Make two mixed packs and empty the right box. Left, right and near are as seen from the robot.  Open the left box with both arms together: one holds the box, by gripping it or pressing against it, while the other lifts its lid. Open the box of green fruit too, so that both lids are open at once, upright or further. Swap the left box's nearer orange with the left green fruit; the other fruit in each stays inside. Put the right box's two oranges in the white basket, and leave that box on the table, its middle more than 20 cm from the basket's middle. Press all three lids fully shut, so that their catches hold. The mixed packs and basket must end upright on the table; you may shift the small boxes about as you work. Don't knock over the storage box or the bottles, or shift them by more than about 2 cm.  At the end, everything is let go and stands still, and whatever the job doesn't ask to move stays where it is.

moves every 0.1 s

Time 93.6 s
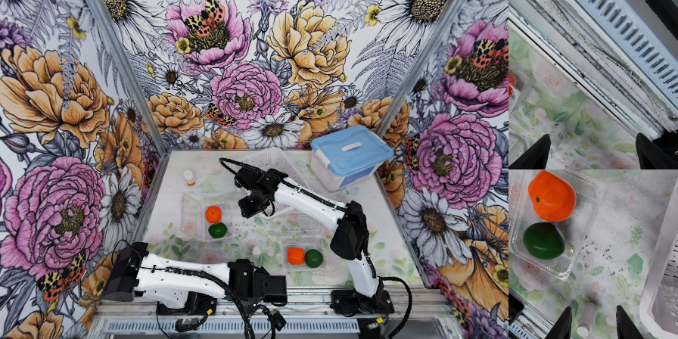C551 R493687350470595510580519557040 L502697284516598514428521434079

R499503501
R499504501
R499504501
R499504501
R499504501
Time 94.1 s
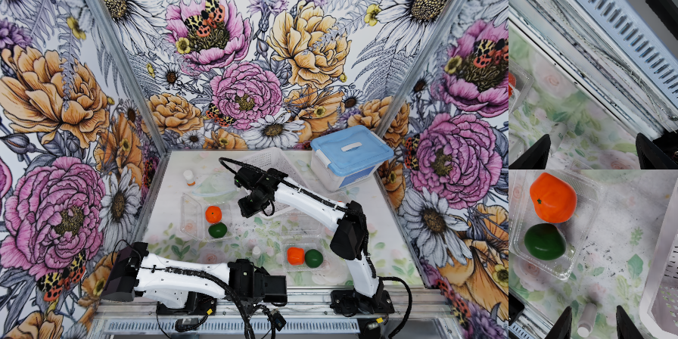C551 R493687350470595510580519557040 L502697284516598514428521434079

R500504500
R500503500
hold
hold
R512499504498500499495 L491493510499496501500
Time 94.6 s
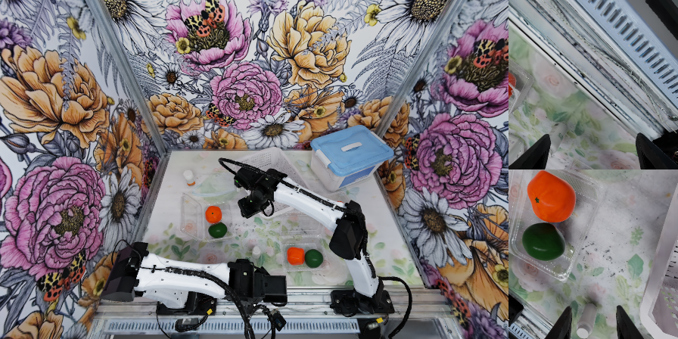C551 R493688350470595510580519557039 L502697284516598514428521434079

R525498508496500499495 L482485520498491502500
R525498507495500499492 L483486519498492501500
R530497507495500498491 L478487520497492503495
R530493503495499498491 L472492521496493506495
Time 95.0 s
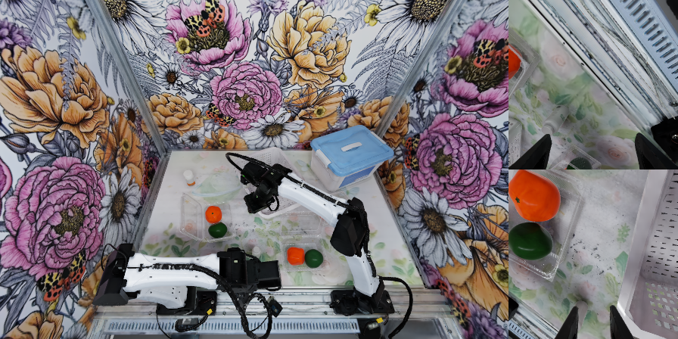C551 R499689354472596506581521555027 L497692291515598515435521427077

R530491500495498498491 L468492526495492507491
R532490499494499499491 L466490526495493507491
R533488499495499499491 L466489524495495506491
R533487498495499500492 L466489524494495506491
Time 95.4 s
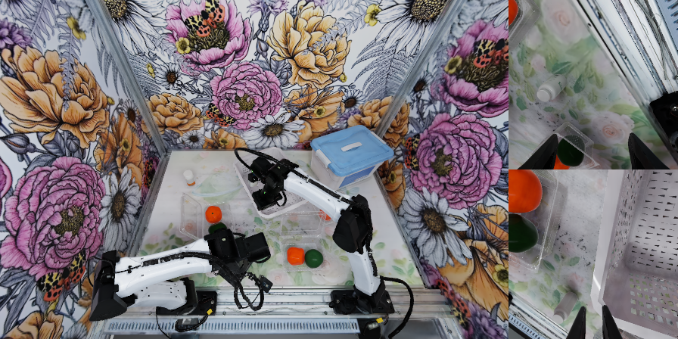C551 R507689356474597501582522553014 L488688302508599514443516419064

R525486496496498500494 L474493516495498505491
R525487495496498500495 L474492515495498505491
R526488494496498500500 L472491515496498504491
R529488495495498500500 L467488521496496504491
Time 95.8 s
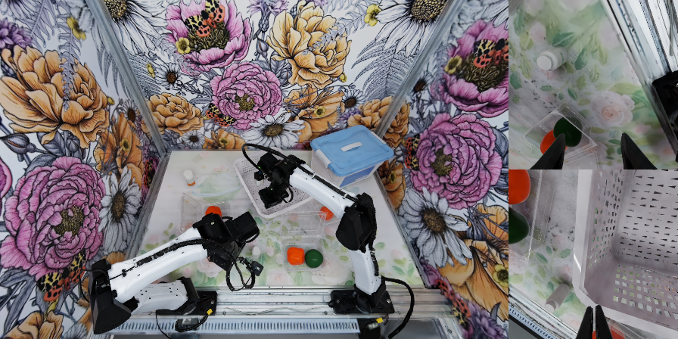C551 R512689357475597497582523552004 L481685309505599513448513416052

R526488495496499500500 L474491515497498503491
R526488493496499500500 L474491513497499503491
R527489491496498500500 L472490514497498502491
R530489490495498500500 L467487519498496502491
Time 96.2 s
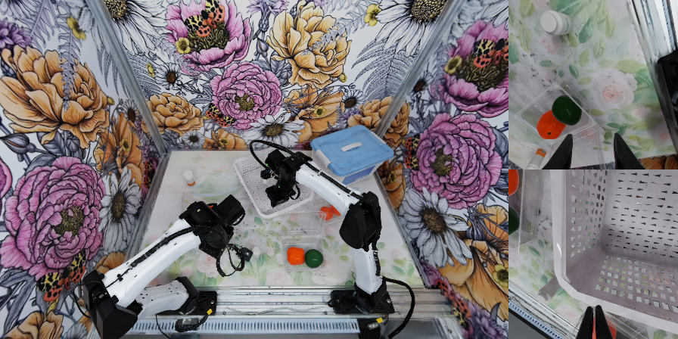C551 R520688358475597494582524551004 L470680317501599513455512412037

R526489492496499501500 L475489513498498501492
R526490491496499501500 L475492512497499501491
R527491489496498501500 L472493514496498501491
R530491488495498500500 L467492519496496500491
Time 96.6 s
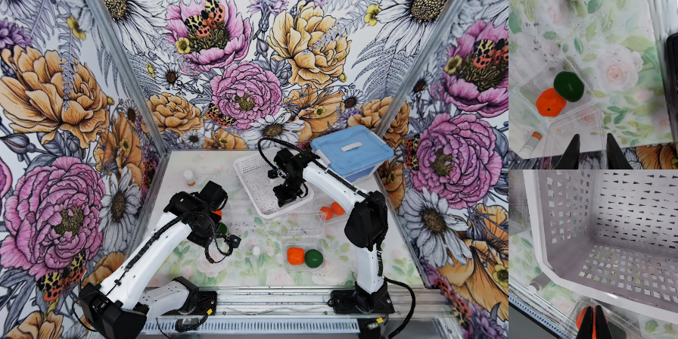C551 R527688358476596490583526550004 L460676324499599515461513409024

R525491489496499500500 L477495513496499500493
R524491488496499500500 L478496511496499499491
R525492485496498501500 L475495512496498498491
R529493485495498501500 L468493517497495498493
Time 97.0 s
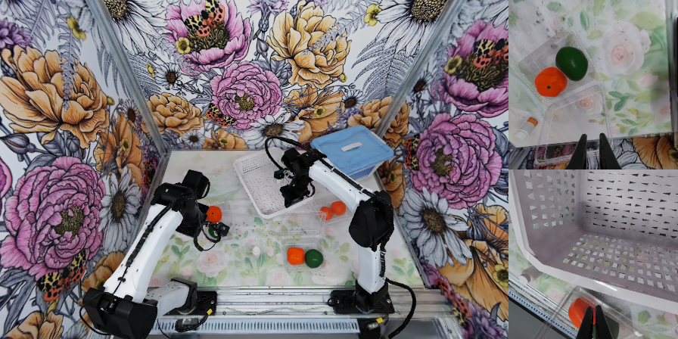C551 R533688357477596487583527549004 L450672330498599515468514406011

R525492487496499501500 L476495513497498498495
R524492487497499500500 L477498513497498497500
R524493484497499500500 L475499515497497496500
R527493483496499500500 L468499520498495496500
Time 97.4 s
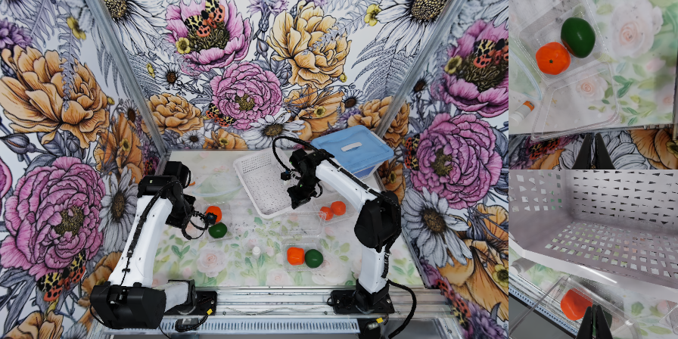C551 R540689356477596484583528548004 L440670335498599515475514404005

R524492485497499501500 L477500516498497496500
R516491488 L477503518498497496500
R509492488 L475506521497496495500
R505492488 L469508524497494495500
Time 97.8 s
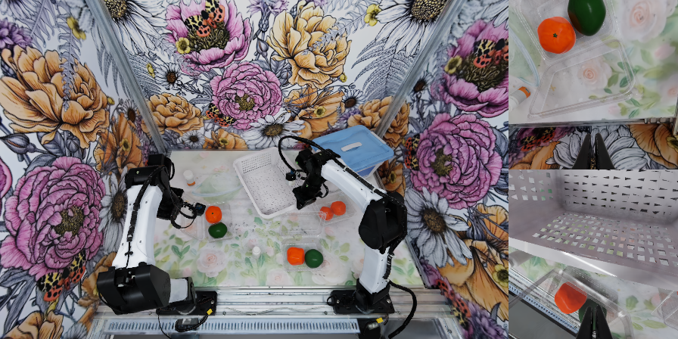C551 R544689356477596483583528548004 L430669341498599514482513403005

R504492488 L471516527496494494500
R505492489 L477521528496495494500
R505492489 L482523527497496494500
R504492490 L492525522498498493500
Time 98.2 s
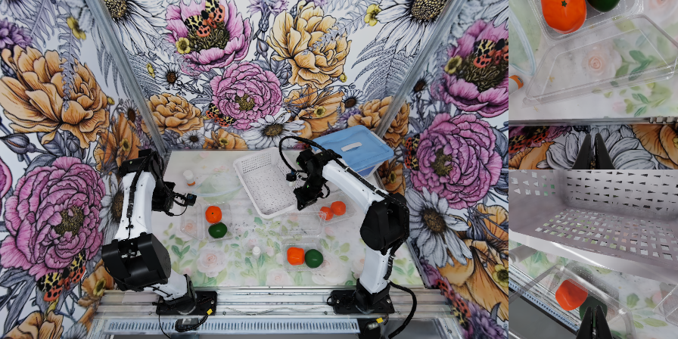C551 R544687354477596483582529549004 L422674349500599510488510401005

R503495494 L499524517499499493500
R502499497 L504523513499500493500
R501502499 L506524509498500493500
R500502500 L506525506497500493500
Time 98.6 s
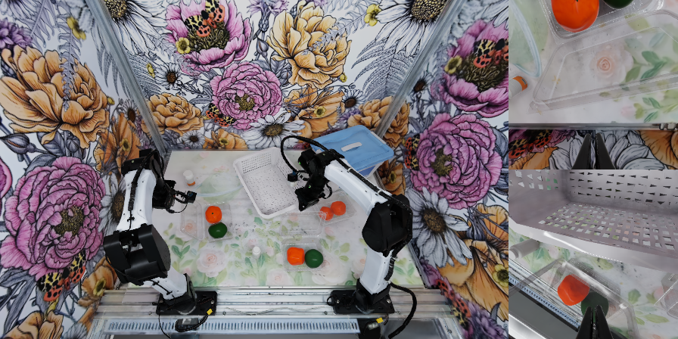C551 R545686353476595482582530548004 L422678353503599512489512401005

L507523504497500493500
L506521504497500494500
L507521503497500494500
L507521503496500494500
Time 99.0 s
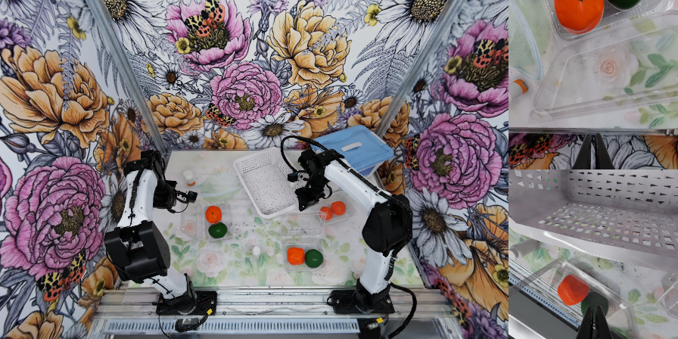C551 R545686352476595482582530548004 L422681355504599513489513401005

L507521502496500494500
L506519500496500494500
L506517498496500495500
L505514497496500495500
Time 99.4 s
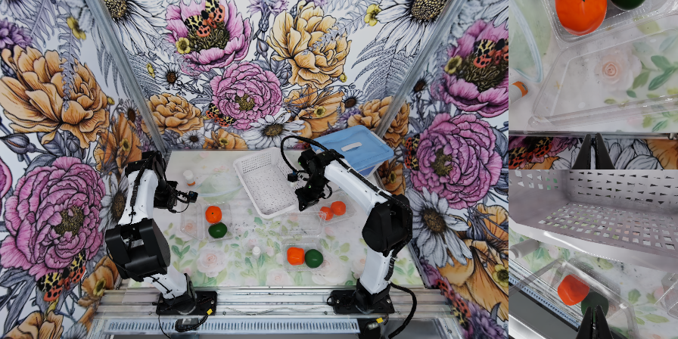C551 R545686352476595482582530548004 L422683356506599513489513402005

L505514497496500495500
L505513497496500495500
L506513497496500495500
L505512497496500496500
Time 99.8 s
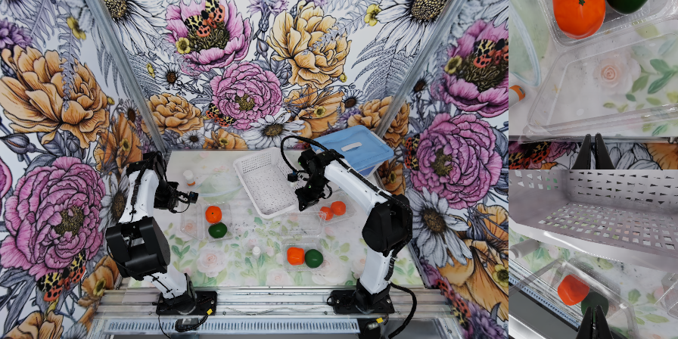C551 R545686352476595482582530548004 L423684356508599511489512401005

L503507498497500497500
L501502499
hold
hold
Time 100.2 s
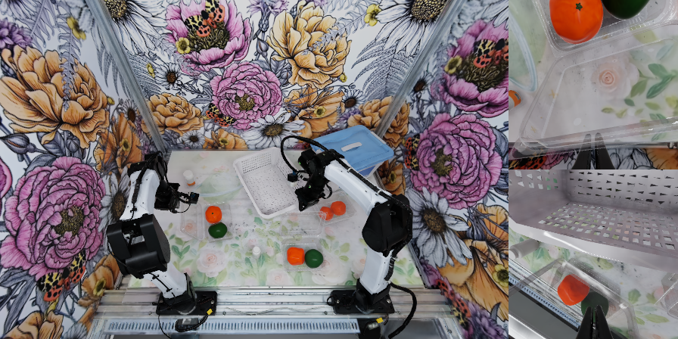C551 R545686352476595482582530548004 L424686356510599509489510401005

hold
hold
R500493487 L498503497500497496500
R501486474 L497507495500493492500
R502483470 L497509495500493491500
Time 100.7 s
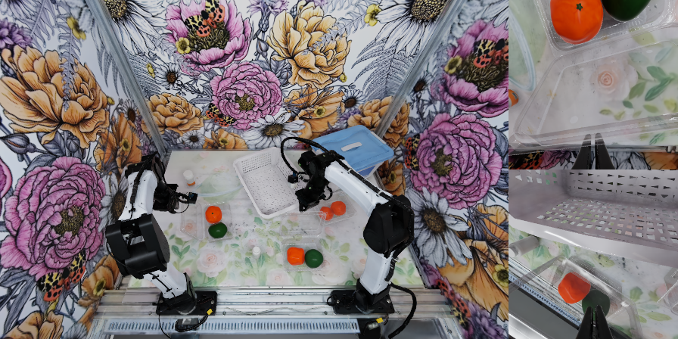C551 R545686350477595481583530548004 L423687354514599509493510401005

R501481466 L509496499501495494500
R502484466 L522482506503498497500
R503490462 L529470508504498499500
R502493471501501500500 L525470508504498499500
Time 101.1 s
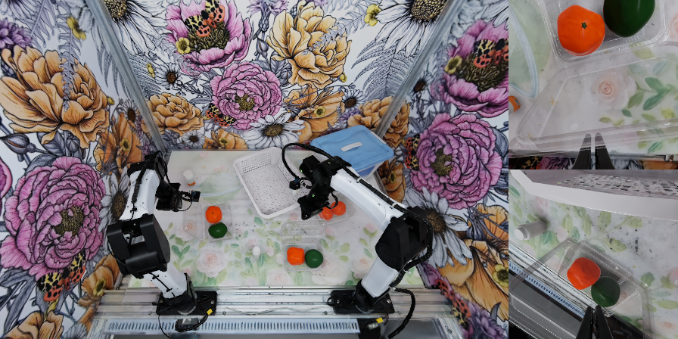C551 R545682339477595481582529549004 L428685356517598509494510401005

R502496469 L529475507503497499500
R502500466 L535483506500497499500
R502502465 L537486506499497499500
R501506465 L540492507500497500500
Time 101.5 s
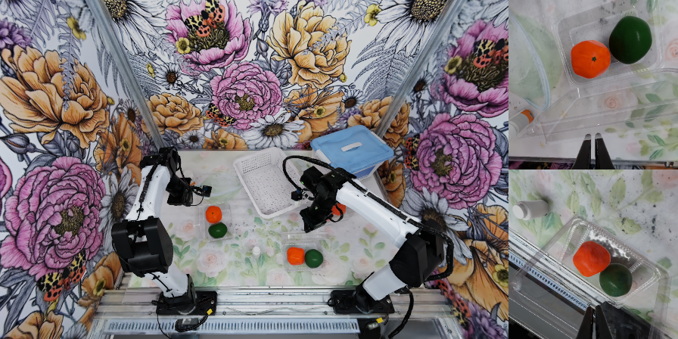C551 R546683328478596481582529549004 L439680358519598509492510401005

R501511467502502501500 L538499508500495500500
R502515468 L536504508500495500500
R501519473502502502500 L536511510501495501500
R499523476502502502500 L535517512500494501500
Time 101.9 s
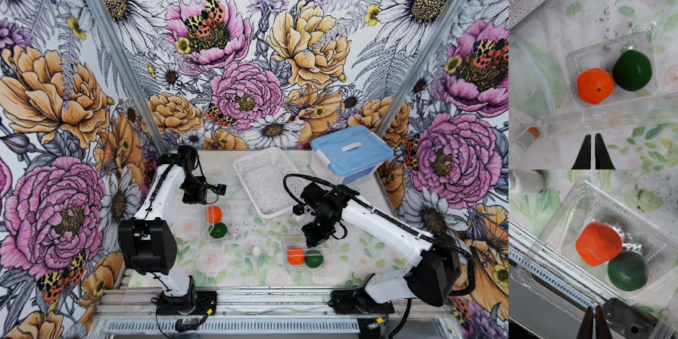C551 R548689317479596480583528549004 L453681359520598508492510401005

R498523480503502503500 L532520512500495502500
R497525486503502503500 L529526513501495502500
R497527492504502504500 L525530513502495502500
R496526496504502504500 L522530513503495502500
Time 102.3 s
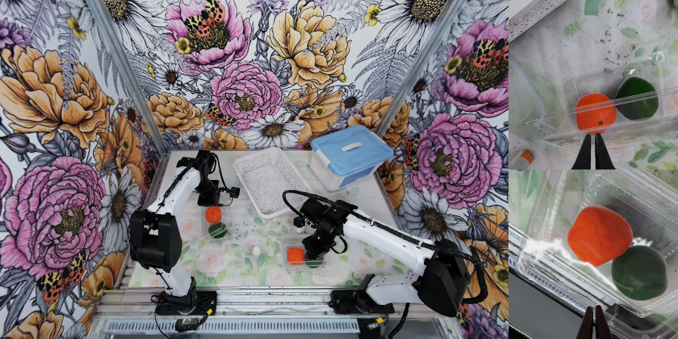C551 R549698310480596479583528548004 L463689360520598505493507400005

R498525499503501502500 L518532505504495502500
R499522502503501501500 L515534498504495502500
R501519503503501500500 L511528495505496502500
R503515502503500498500 L505522499505497502500
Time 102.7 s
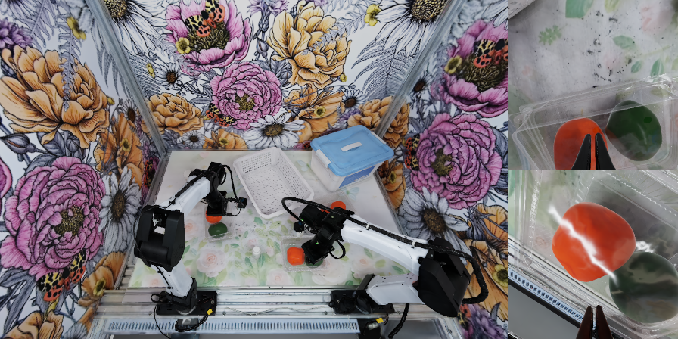C551 R549704309479596479584528547004 L468702356518598501494502400005

R504511502503500497500 L499519504505497503500
R505511501502500497500 L497514504504497503500
R505511501502500497500 L496510503503498504500
R504511500502500497500 L496510502502498504500
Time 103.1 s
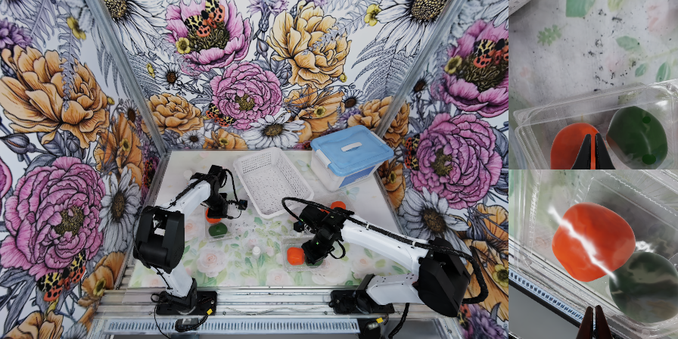C551 R549704309479596479584528547004 L468704356519598503495504400005

R504511500502500498500 L496510502501498504500
R500496501502500500500 L496510502501498504500
R496482502502500503500 L496510502501498504500
R495476503503500503500 L496510502501498504500
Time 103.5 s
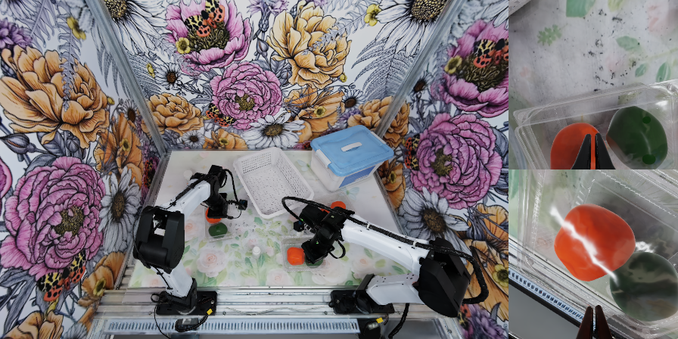C551 R548702310479596480584528547004 L468704356519598503496504400005

R495461504503499503500 L498492506504498503500
R498452501502499502500 L500474511506498501500
R501462497 L500468511506499501500
R505478494 L501465510506499501500
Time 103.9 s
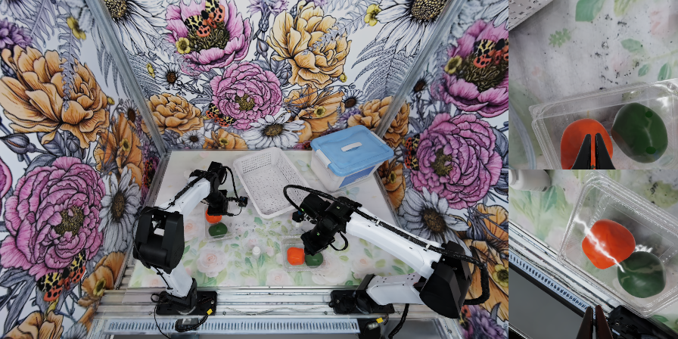C551 R546691313475596484583530547004 L469700358519598506496507400005

R508493491 L499471505505499502500
R506497493 L498476501503499502500
R503496496 L498478501504499502500
R502496497 L499479503504499502500
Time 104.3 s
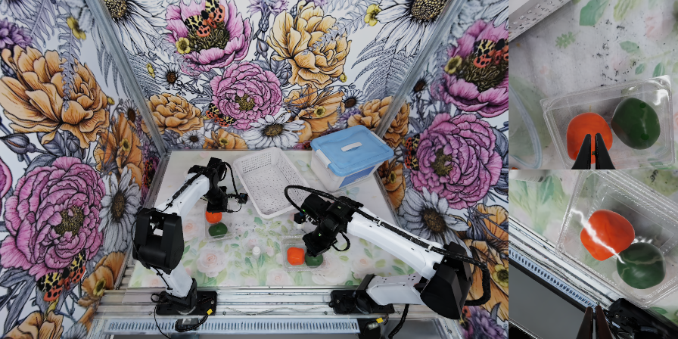C551 R547690311477596481584529547004 L469696358519598505496506400005

R501497498 L499479503505499502500
R500498499 L499478504505499501500
L499479504505499501500
L499482504505499501500
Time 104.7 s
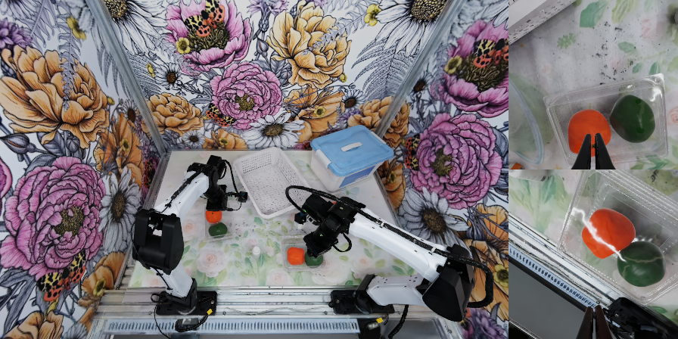C551 R547689311477596482583529547004 L469693358519598505496506400005

L499485504505499501500
L499487504505499501500
L499487505506499501500
L499487505506499501500
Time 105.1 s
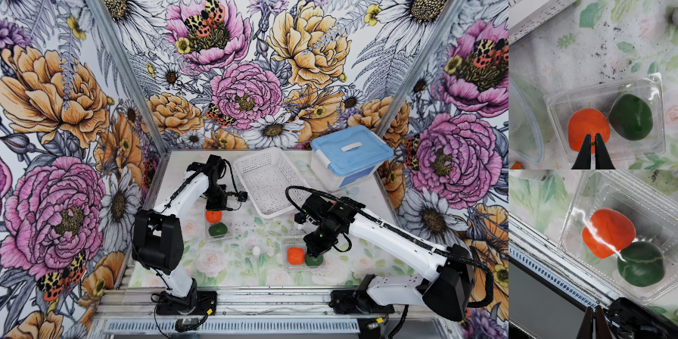C551 R547689310477596482583529548004 L469691357519598505496506400005

L499489505505499501500
L500493505504499501500
L500498503
hold
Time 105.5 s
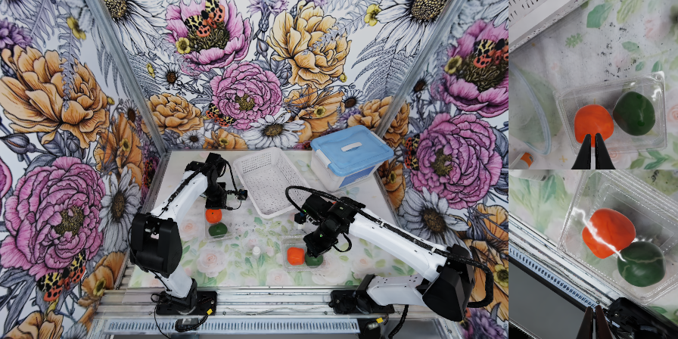C551 R547689310477596482583529548004 L469689358518598509496510401005

hold
hold
hold
R504503510501498500500 L514502492500498498500
R507505520502496499500 L527502485500495497500
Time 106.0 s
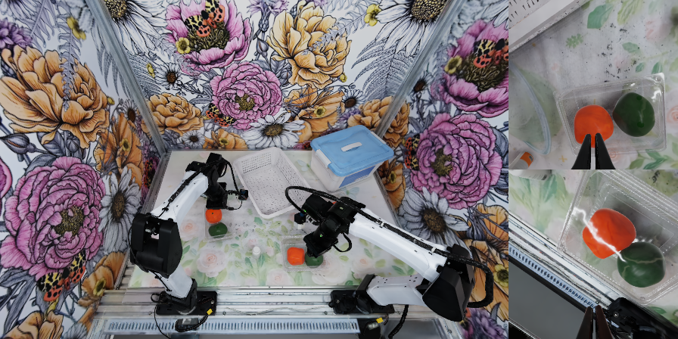C551 R548689311477596482582529549004 L471689358518598510497510401005

R509507526503495498500 L534503480500494496500
R510506532505494499520 L536502479500492495518
R509502535508492501520 L535501481501490494518
R508500536509492501511 L534501483501489494510
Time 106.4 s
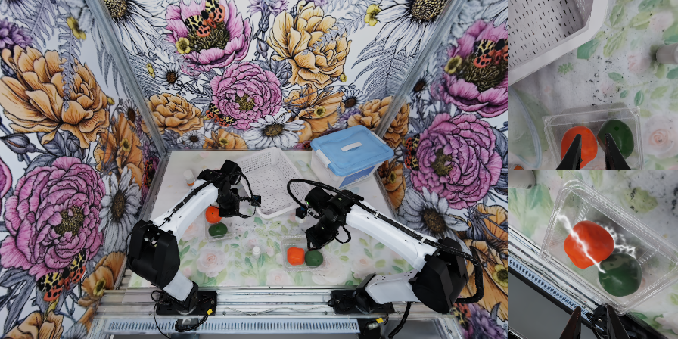C551 R551692319478596484580527553023 L483688350522597512501512401022

R509500536509491501519 L536500483501489494519
R510501536508491500519 L536500485501488494519
R511502535507491500510 L536501485501489494510
R512502535507491500519 L536502485501488493519
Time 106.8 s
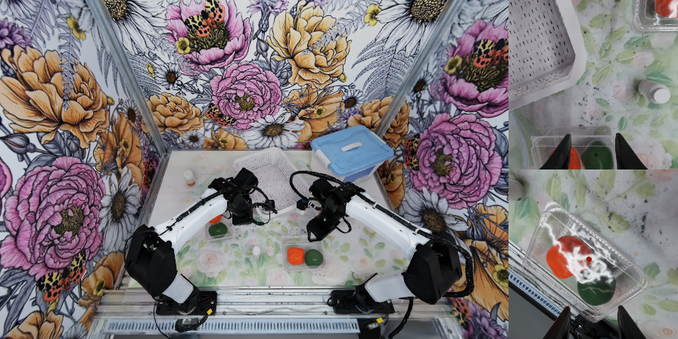C551 R554692328479597488576524561046 L496687343526595515508513401045

R512503535508491500518 L536501485501488493519
R512503534508491499509 L536501486502488493510
R511503535507492499519 L538501488502488493519
R511503535507492499519 L539502490501488492519
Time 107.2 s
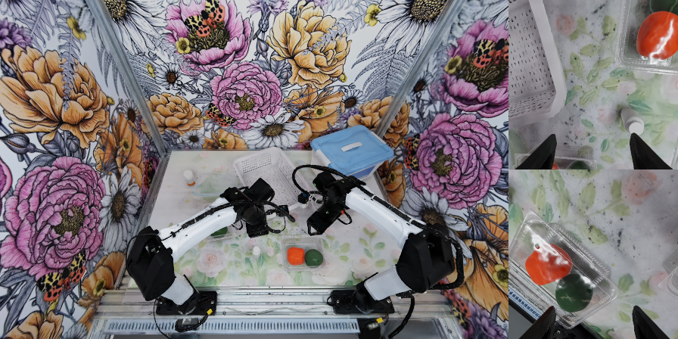C551 R558693337479598492571521568073 L508686337531593518516513402073

R512503536507492499510 L541502491501488492510
R509502526506494499500 L528504497501490494500
R508503527506494499516 L530505497500490494516
R509504529506493499516 L534505495500490494516
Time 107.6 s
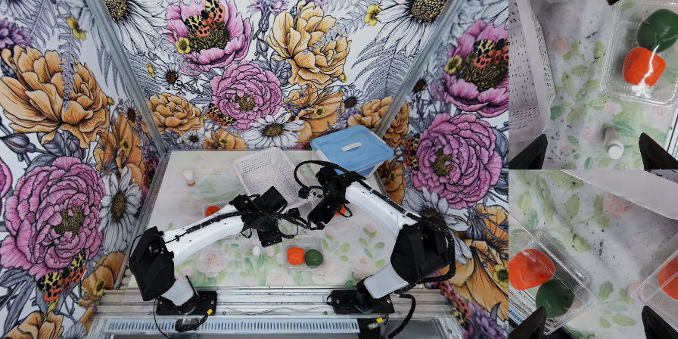C551 R560694344480598495566517573090 L518685332536591520524512404089

R511505534506493499509 L539505492501490493508
R511506536506493498500 L545503488501491491500
R511507537506493498500 L546500491501489489500
R510507536506493498500 L546499493501489489500
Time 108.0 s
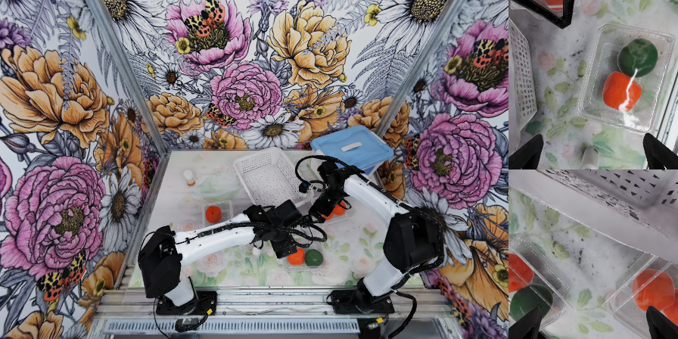C551 R563696354481598499561513578094 L529687325540589521530509405093

R511508537507492498500 L547499493501489489500
R510508536507492498500 L546500493501489489500
R509507535506493499500 L543500494501489489500
R508506528505495499500 L533500499501491491500
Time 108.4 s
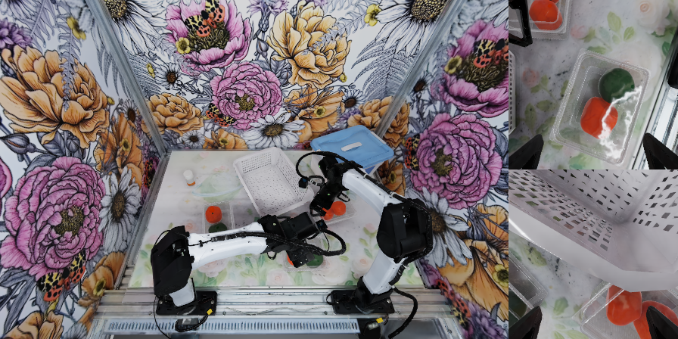C551 R565698362482598502555509583094 L540687319545586523537506407093

R508504524504496499500 L529498501502492491500
R508503521504496499500 L526496502502493492500
R507502521504497499500 L525496501502493493500
R508503518503498499500 L524496500502495493500
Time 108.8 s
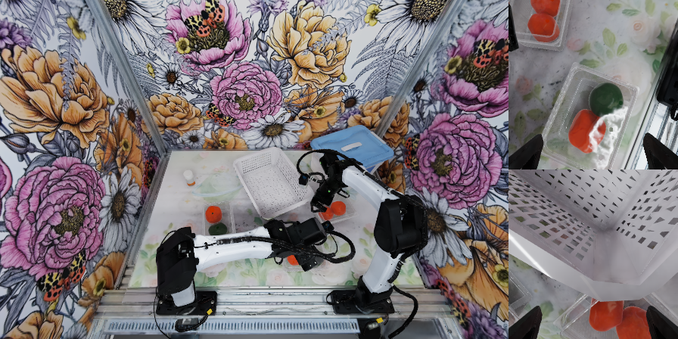C551 R566699368482598505551505586094 L547686317549583526542503409093

R507503516502498499500 L520498501502495494500
R507503515 L517500503502496495500
R506502514502499499500 L517500504502496496500
R507503513 L517500503502497496500
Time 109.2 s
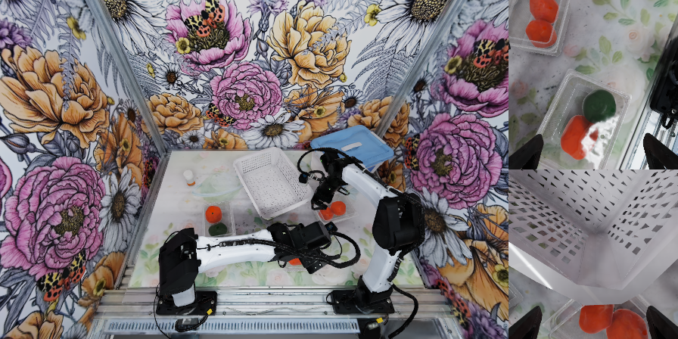C551 R567699371482598507549503587094 L550685315551581527545501411093

R507503512502500499500 L517500503502497496500
R506503512 L515500503502497496500
R505503510 L513501504502497497500
R505503509 L511501506502498497500
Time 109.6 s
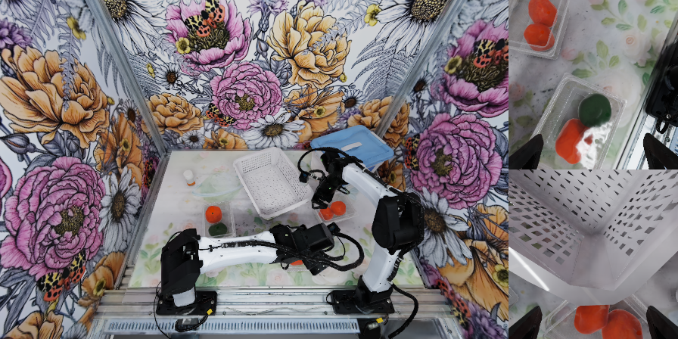C551 R567699372482598508548502588094 L552684314553581527546500411093

R505503508 L510502506502498498500
R505503507 L509502507502499498500
R504503506 L509502506
R502501503 L508503506
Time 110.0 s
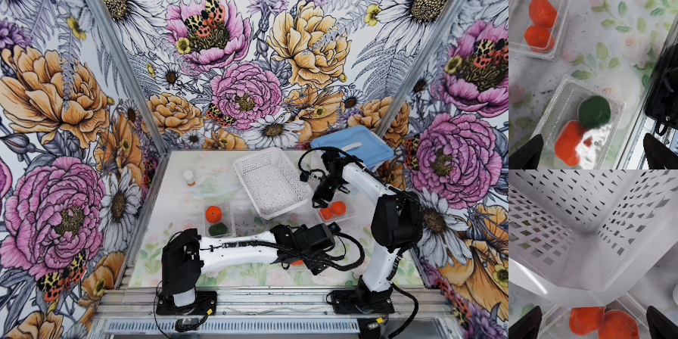C551 R568700374482598508549502587094 L553684314553580528547500411093

L507502506
L504501504
L503499503
L501499501
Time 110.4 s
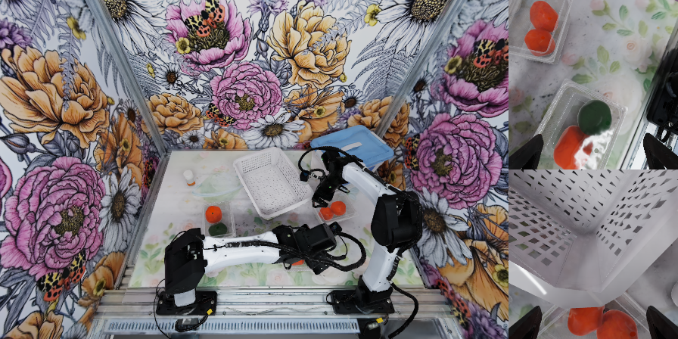C551 R569699374483598508549501587094 L555685315554579529547500412093

hold
hold
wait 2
R501515498499499500500 L500506499498501501500
R502530496498499499500 L502511498497501502500
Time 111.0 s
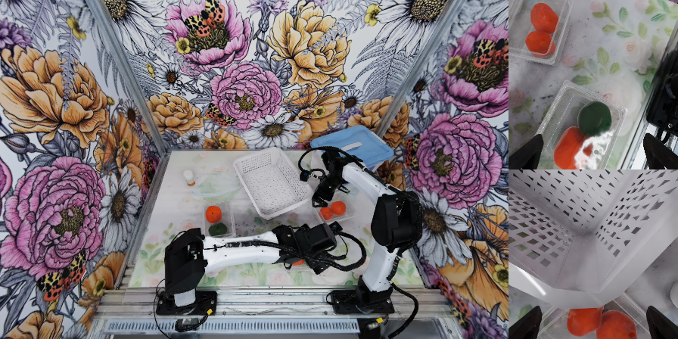C551 R569700374482598509549501587094 L555685316554579529547500412093

R503537495 L502513497496502502500
R504536493497499499500 L501518494494502503500
R505526496 L499520491493503503500
R506511492501496500500 L500519489492503501500
